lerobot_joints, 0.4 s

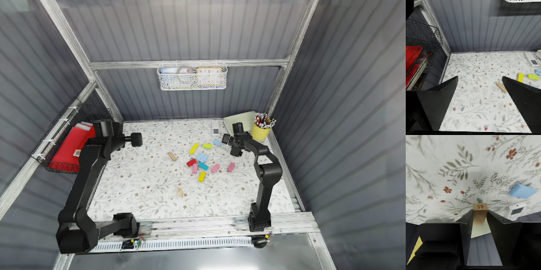R joints 6 110 71 -20 7 -153, 464 -280 60, 52 -7 -85, 35 93 14, 21. L joints 0 70 76 -44 0 1, 355 307 308, 79 1 -61, 0 -100 -2, 86. Camera -129 -53 892, 63 -1 -78, -4 -100 -2
{"right_j1.pos": 5.9, "right_j2.pos": 110.4, "right_j3.pos": 71.3, "right_j4.pos": -19.9, "right_j5.pos": 7.1, "right_j6.pos": -153.3, "right_grip.pos": 24, "left_j1.pos": 0.4, "left_j2.pos": 69.5, "left_j3.pos": 75.6, "left_j4.pos": -43.8, "left_j5.pos": -0.5, "left_j6.pos": 1.1, "left_grip.pos": 100}

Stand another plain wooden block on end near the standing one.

{"right_j1.pos": 6.6, "right_j2.pos": 103.5, "right_j3.pos": 65.1, "right_j4.pos": -16.9, "right_j5.pos": 3.1, "right_j6.pos": -135.3, "right_grip.pos": 18, "left_j1.pos": 0.4, "left_j2.pos": 69.5, "left_j3.pos": 75.6, "left_j4.pos": -43.8, "left_j5.pos": -0.5, "left_j6.pos": 1.1, "left_grip.pos": 100}
